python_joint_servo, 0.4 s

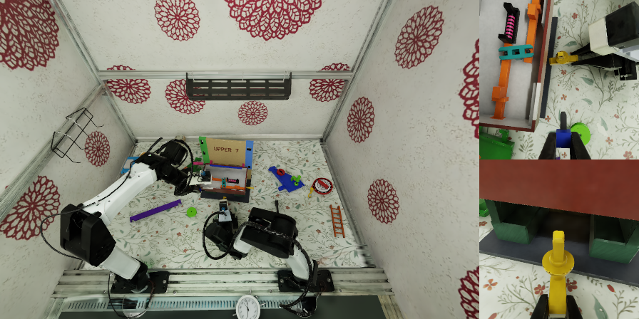R joints 68 119 41 40 59 30, 280 0 38, 96 7 -29, 8 -100 2, 12. L joints -23 92 80 -60 25 65, 295 104 183, 11 -48 -87, -99 1 -13, 11. Camera -130 -64 879, 64 0 -77, -1 -100 0
right.servo_j([1.180, 2.071, 0.711, 0.702, 1.028, 0.530])
right.gripper.move(0.012)
left.servo_j([-0.402, 1.604, 1.394, -1.052, 0.429, 1.128])
left.gripper.move(0.011)

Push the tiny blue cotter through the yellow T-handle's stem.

right.servo_j([1.173, 2.078, 0.707, 0.719, 1.006, 0.512])
right.gripper.move(0.000)
left.servo_j([-0.466, 1.734, 1.541, -0.982, 0.399, 0.980])
left.gripper.move(0.000)
